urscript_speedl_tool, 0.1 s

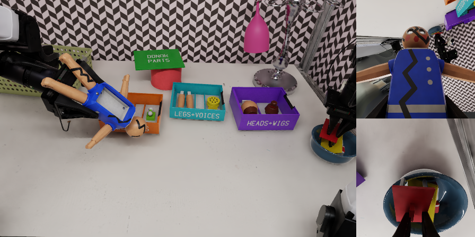R 399 413 453, 0 100 -1, 89 0 -46, 16. L -151 314 417, 94 29 -20, 29 -33 90, 60. Camera 480, 2 65 76, 100 -3 0

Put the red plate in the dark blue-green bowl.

speedl(in_tool([0.021, -0.007, -0.009, 0.00, 0.02, 0.00]), a=5) # right
rq_move(211) # right
speedl(in_tool([0.000, 0.000, 0.000, 0.00, 0.00, 0.00]), a=5) # left
rq_move(204) # left
